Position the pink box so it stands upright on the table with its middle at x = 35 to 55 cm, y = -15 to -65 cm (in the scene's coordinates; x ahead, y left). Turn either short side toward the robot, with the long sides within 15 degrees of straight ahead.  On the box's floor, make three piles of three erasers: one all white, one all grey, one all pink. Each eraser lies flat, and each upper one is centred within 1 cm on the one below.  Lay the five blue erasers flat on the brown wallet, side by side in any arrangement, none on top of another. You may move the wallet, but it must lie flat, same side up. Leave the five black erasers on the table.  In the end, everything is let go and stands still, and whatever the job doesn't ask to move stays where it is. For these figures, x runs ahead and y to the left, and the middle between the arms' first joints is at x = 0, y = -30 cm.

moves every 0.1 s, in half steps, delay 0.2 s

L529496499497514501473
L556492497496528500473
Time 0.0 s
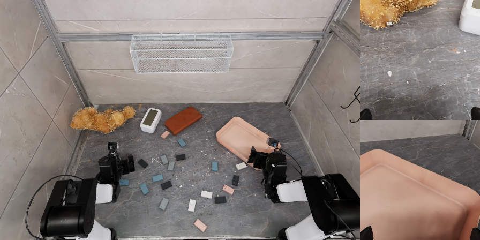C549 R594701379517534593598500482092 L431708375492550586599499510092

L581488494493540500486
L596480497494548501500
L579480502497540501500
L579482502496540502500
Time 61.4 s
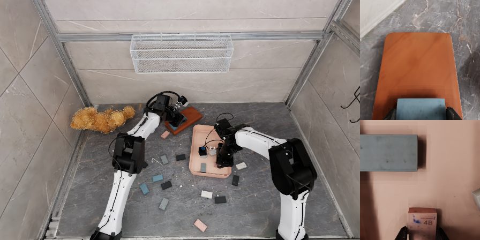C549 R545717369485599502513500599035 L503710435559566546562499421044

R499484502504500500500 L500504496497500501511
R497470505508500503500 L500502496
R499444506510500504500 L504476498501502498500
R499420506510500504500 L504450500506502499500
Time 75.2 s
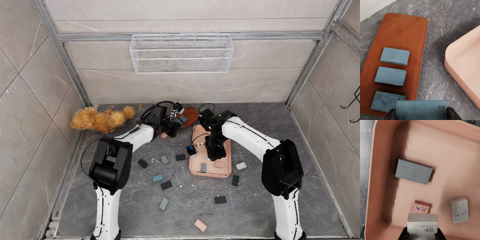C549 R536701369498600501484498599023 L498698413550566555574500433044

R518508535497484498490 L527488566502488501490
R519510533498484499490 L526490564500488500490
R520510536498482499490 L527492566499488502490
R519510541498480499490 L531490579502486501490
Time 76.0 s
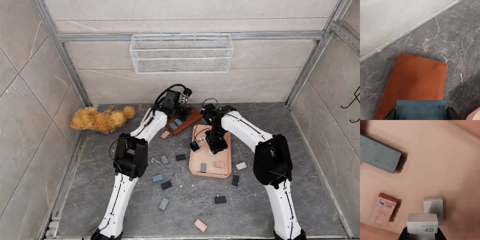C549 R539707381499600501469499595023 L510697436546565560580500439044

R518502516497488498490 L498534511498494503490
R515500517498490499490 L501524517504494500490
R515508510498494499490 L503520518507496500490
R513514506 L503516518507496500490
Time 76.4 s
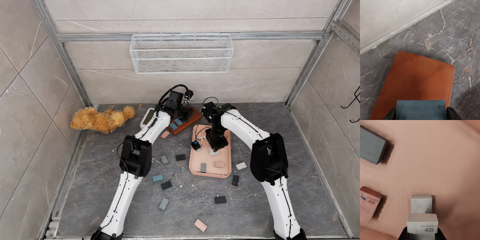C549 R540709385499600501463499593023 L510704438543569558581498442044

R510518504 L504514517508496498490
R511522502 L502518515507496500490
R511522502 L501516513507496500490
R510522504 L502514515507498500490
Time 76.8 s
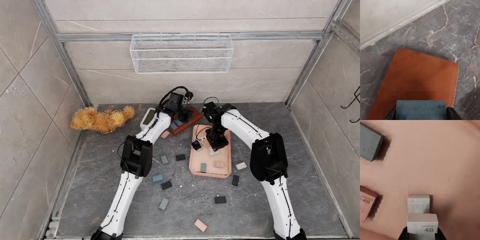C549 R540710386499600501462499593023 L510706438543569558581498442044

R510522504 L502512515508498498490
R510520504 L502508515510498499490
R511516502 L502506515508498498490
R510508504 L502500515508498498490
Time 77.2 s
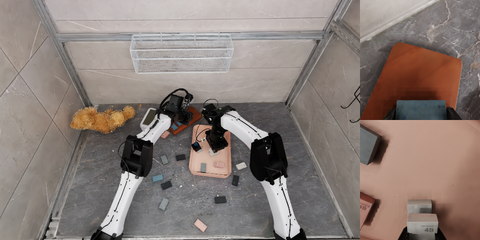C549 R540713386499600500462499593023 L510709438543569558582498442044

R510506504 L501498513507498500490
R511504502 L501498513507498500490
R511504502 L501498513507498500490
R509504501 L500500512506498499490
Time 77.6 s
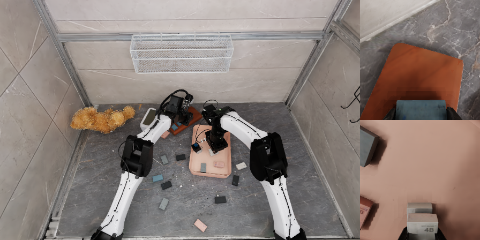C549 R540714386499600501462499593023 L511710439543568559582499442044

R506504501 L500502507
R503504499 L500502504
hold
hold
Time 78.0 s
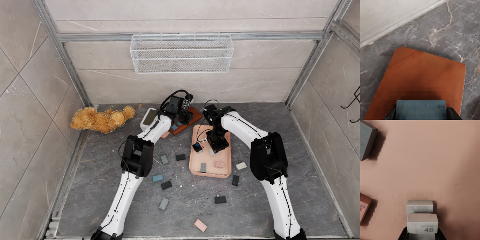C549 R541714386500600500462500592023 L511710440543567561582500443044

hold
hold
hold
hold
hold
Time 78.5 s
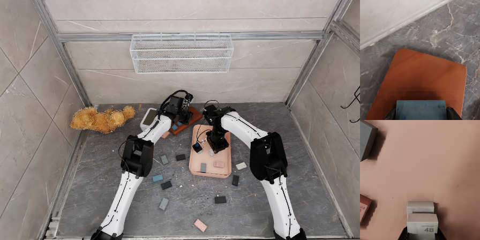C549 R541715386500600500462500592023 L511710440543566561582500443044

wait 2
R498498496497500501490
R496500495496500502490
R495500497498500503521
R494500499498500503521
R494498499498500503515
R494498499
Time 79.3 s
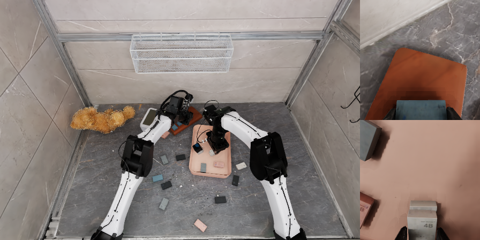C549 R542715385500600499462501592035 L511710440543566561582500443044

R492484502504500505500
R491468506507500507500
R491442506507500507500
R492414505509500508500
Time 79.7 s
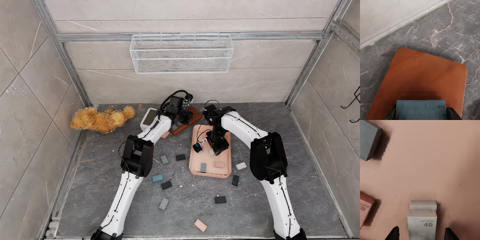C549 R542714385500600499462501592043 L511710440543566561582500443044

R507396497508500510500
R524396480504498509500
R552416462499498509500
R568434453498496511500
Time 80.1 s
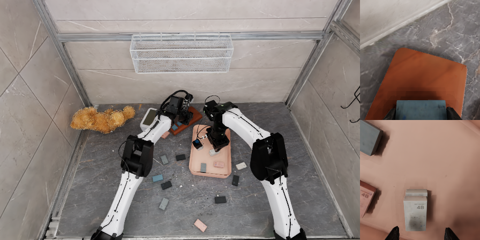C549 R541707386498600501462499592043 L511710440543566561582500443044

R555458457499496509500
R551474461499496509500
R551482464501494513500
R560486457500494514500
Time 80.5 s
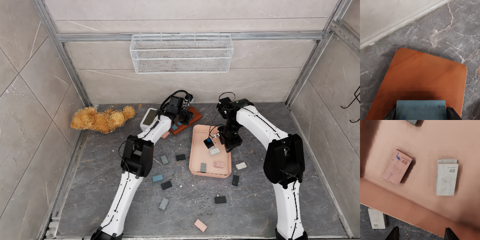C549 R553700379496600497463501593043 L511710440543566561582500443044

R568484460502494515500
R566482466507494516500
R546486472508492514500
R528504482507492511500
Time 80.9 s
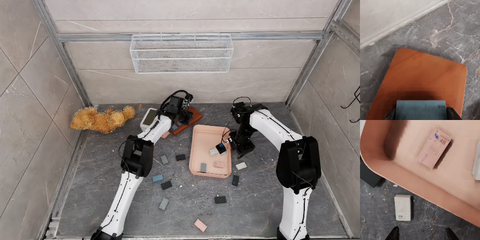C549 R564701372492599491462505592043 L511710440543566561582500443044

R513518491508492510500
R508528495507494507500
R504524498508496505500
R501516506510498506500
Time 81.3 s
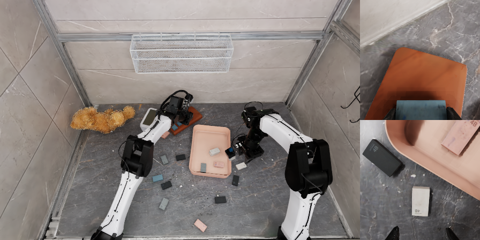C549 R570706367489599489460506591043 L511710440543567561582500443044

R497512508510498506500
R497508508510498506500
R497508505508500505500
R498508503507500504500
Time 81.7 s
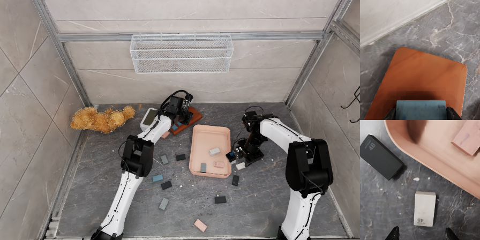C549 R571709367488599490459504591043 L511710440543567561582500443044

R499510502507500504500
R499508502507500504500
R499506502505500503500
R498498503505500503500
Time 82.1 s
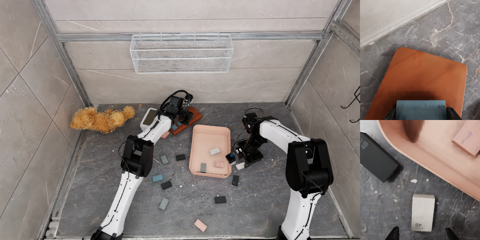C549 R571712367488599491459503591043 L511710440543567561582500443044

R496496502
R497496501
R497496501
R498496499
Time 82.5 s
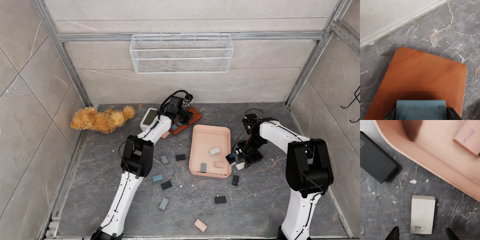C549 R571713368488599492459502591043 L511710440543567561582500443044

R498496499
R498494499
R499492502
R499490502
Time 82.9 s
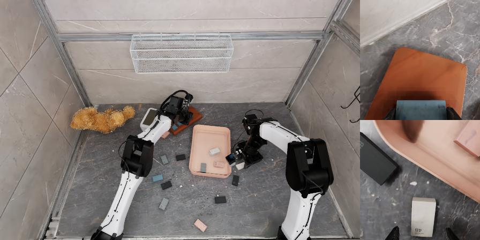C549 R571713367487599492458502591043 L511710440543567561582500443044

R499492502
R500496500
hold
hold
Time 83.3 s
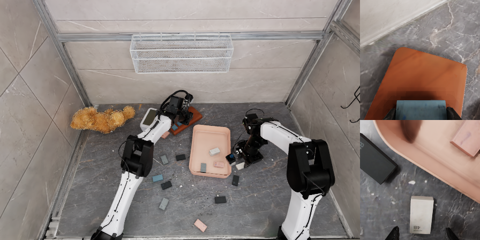C549 R571712368486599494458500591043 L511710440543567561582500443044

hold
R501512498500504500500
R502520497500508500500
R504524498500510500500
R502520504500512500500
R500518507502508501500
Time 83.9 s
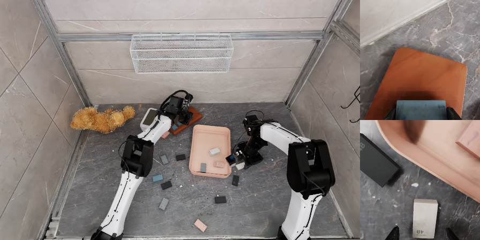C549 R571714367486599493459501591043 L511710440543567561582500443044

R497518505502506501500
R496524502
R496524502
R496518502
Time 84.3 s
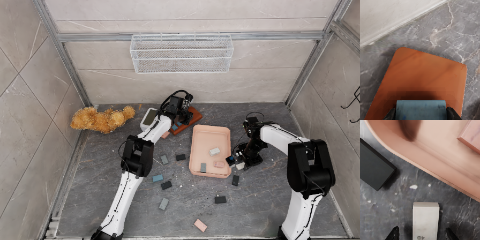C549 R571716367486599494462500592043 L511710440543567561582500443044

R496516502
R496514500
R497512498
R497512498
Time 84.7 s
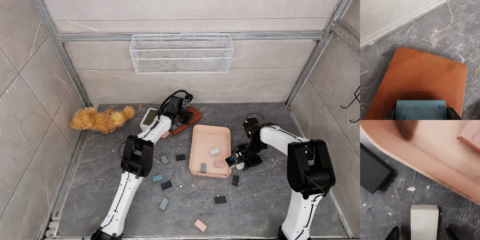C549 R571717367486599496462498592043 L511710440543567561582500443044

R497512498
R497512498
R498512496
R499510497
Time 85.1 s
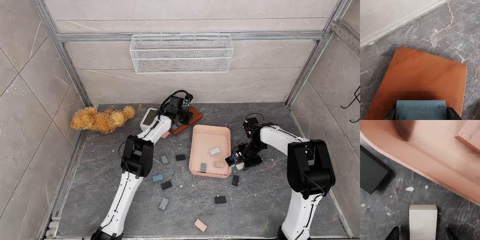C549 R571717367485599496463498593043 L511710440543567561582500443044

R500506500
hold
hold
hold
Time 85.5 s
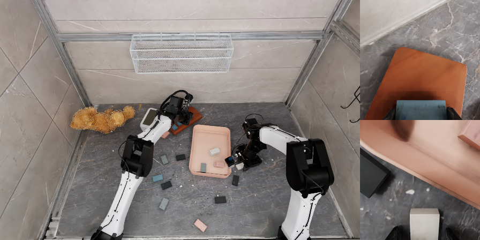C549 R571719367486599494464500593043 L511710440543567561582500443044

hold
hold
R500500500500500500467 L504504498
R500500500500500500467 L508510495498504499490
R500498500500500500483 L507508497498504499514
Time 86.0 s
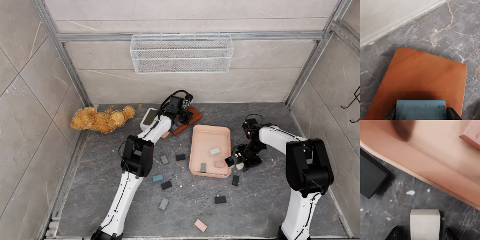C549 R571719367486599494464500593035 L511710440543567561582500443044

R500498500500500500488 L507506497498504499510
R500488504504500500488 L504506498498502499507
R499476509509500501488 L500506500
R499452509509500501490 L501480503503500499500
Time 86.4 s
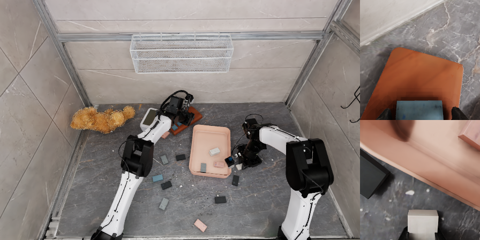C549 R571719367486599494464500593023 L511710440544566560581498442054

R502426508512500500490 L504452505507500497500
R498402511512500500490 L500416500509500496500
R496386510509500501490 L497380498512500496500
R486394510 L488368490508500498500
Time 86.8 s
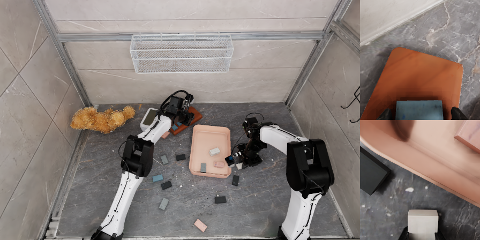C549 R571716368485599495464499593023 L511710439544567560581498442054

R478408505 L479360484507500500500
R456440510497498498490 L461374471500500504492
R437466517492496497490 L443402455494502510492
R437490522490498496490 L434430451489500514495
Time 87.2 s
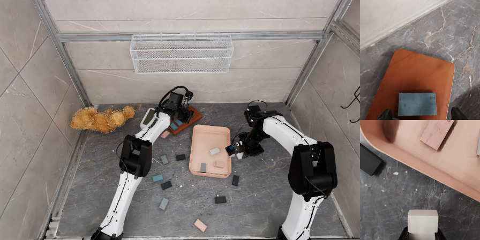C549 R568701373484599501464493593023 L510702437544568558581498442052

R436506523489500495490 L424456445482500517500
R436504526490500496490 L421472441478500519500
R434496534493500496490 L421482434476502520500
R441498529495500497490 L417482429475502522500
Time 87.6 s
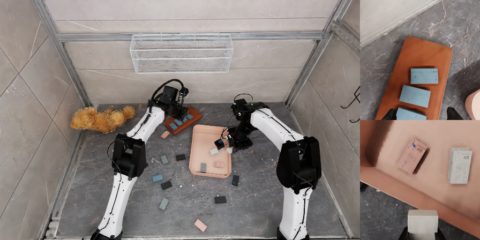C549 R557700378485599498461496592023 L502695431540575553581498442045

R452504520493500496490 L417474429477502521500
R465508511492500495490 L420470431479502522500
R470526510493500496490 L424478436482502522500
R474546507495500497490 L430490442483502520500
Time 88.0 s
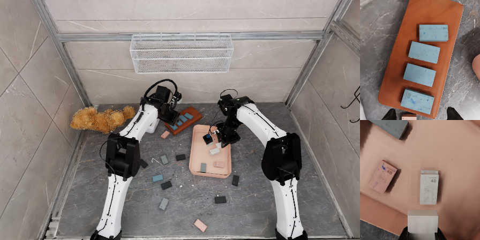C549 R547700385485599496459497591023 L491697421532585541581497442045

R484548499495500497490 L444516453488502516500
R491542504 L457528466493502512500
R496532502 L471528479499502509500
R496524502 L481508497506500506500
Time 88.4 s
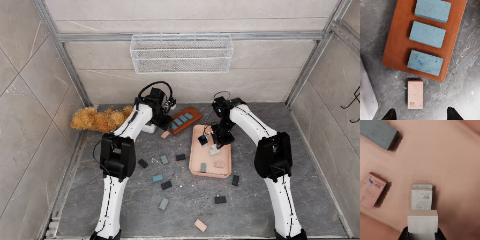C549 R543706386486599493459501591023 L482702413526592530581496442045

R496520502 L486490510512500503500
R496514502 L489482517515500502500
R496512502 L489484514513500501500
R496510502 L490482512513500501500
